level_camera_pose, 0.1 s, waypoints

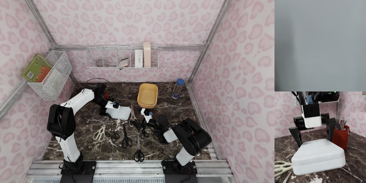R -18 713 383, -90 0 43, 43 6 90, 89. L -184 762 446, 49 86 -10, -30 6 -95, 82. Camera 885, -1 77 64, 100 1 0
R495678346410500543543506590089 L454691361549586490470506405082

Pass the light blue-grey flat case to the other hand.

R495678346410499543542507590089 L460687363555582488465510407042
